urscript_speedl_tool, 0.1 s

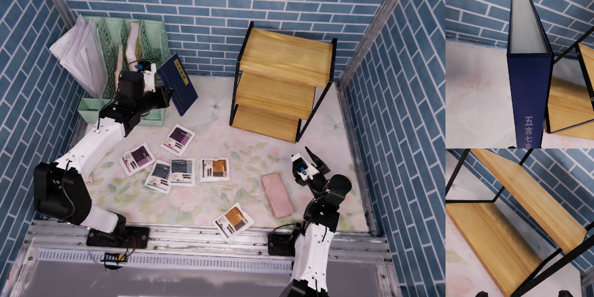R 277 778 412, -29 11 95, 74 -60 30, 45. L -164 705 608, 45 45 77, 86 -46 -23, 9. Camera 959, 2 87 48, 100 -3 0

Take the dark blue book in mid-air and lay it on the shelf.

speedl(in_tool([0.049, 0.009, -0.028, 0.09, 0.27, -0.53]), a=5) # right
rq_move(126) # right
speedl(in_tool([-0.106, 0.097, -0.024, -0.41, -0.32, -0.33]), a=5) # left
rq_move(255) # left
